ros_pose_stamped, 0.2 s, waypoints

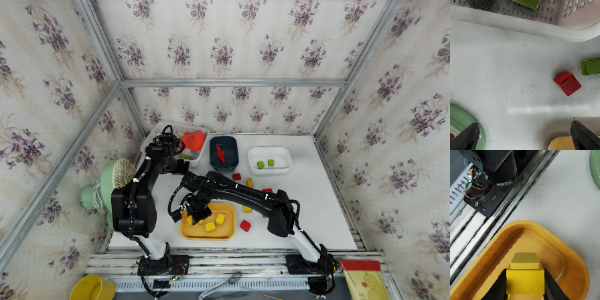R 147 189 123, -29 40 -87, 81 59 0, 31. L 369 287 141, 26 -1 -97, -5 -100 0, 89. Camera -123 64 889, 64 -1 -77, -1 -100 1
right_pose: {position: {x: 0.1471, y: 0.1891, z: 0.1225}, orientation: {x: -0.438, y: -0.861, z: -0.116, w: 0.229}}
right_gripper: {position: 0.0309}
left_pose: {position: {x: 0.3689, y: 0.2867, z: 0.1408}, orientation: {x: 0.991, y: -0.024, z: 0.129, w: 0.002}}
left_gripper: {position: 0.0894}

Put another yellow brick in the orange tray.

right_pose: {position: {x: 0.1470, y: 0.1895, z: 0.0787}, orientation: {x: -0.441, y: -0.860, z: -0.116, w: 0.229}}
right_gripper: {position: 0.0000}
left_pose: {position: {x: 0.3687, y: 0.2874, z: 0.1412}, orientation: {x: 0.991, y: -0.024, z: 0.130, w: 0.002}}
